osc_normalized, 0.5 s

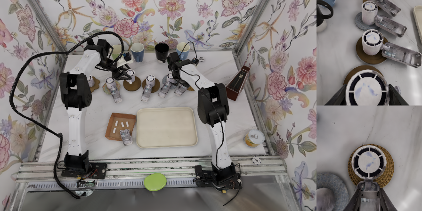R 501 -166 69, 43 -37 -83, -62 -79 3, 27. L 503 160 100, 10 -75 -66, -98 -18 6, 54. Camera -137 -41 878, 50 3 -87, 7 -100 0

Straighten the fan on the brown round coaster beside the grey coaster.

[0.000, 0.000, 0.000, 0.000, 0.000, 0.000, 1.00, 0.032, 0.009, -0.171, -0.013, -0.003, -0.013, 0.09]
